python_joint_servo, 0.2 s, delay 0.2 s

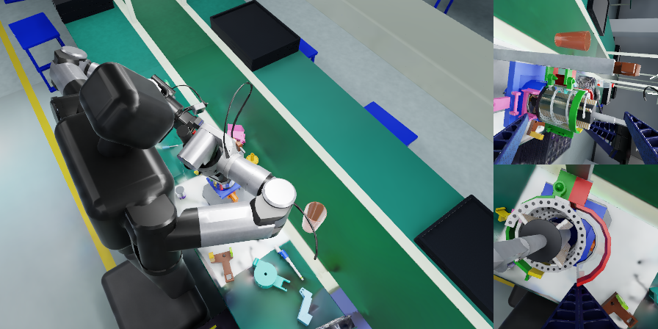R joints -86 -41 69 -134 -72 91 -6, 250 -27 249, 23 12 -97, 46 -89 0, 3. L joints 7 80 -18 -131 129 20 77, 295 112 277, 41 -81 -41, 18 -37 91, 103. Camera 26 -536 1228, 29 45 -84, 83 -55 0
right.servo_j([-1.504, -0.721, 1.210, -2.341, -1.253, 1.585, -0.099])
right.gripper.move(0.003)
left.servo_j([0.125, 1.398, -0.316, -2.284, 2.254, 0.357, 1.345])
left.gripper.move(0.103)

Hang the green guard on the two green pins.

right.servo_j([-1.547, -0.674, 1.235, -2.315, -1.259, 1.591, 0.029])
right.gripper.move(0.000)
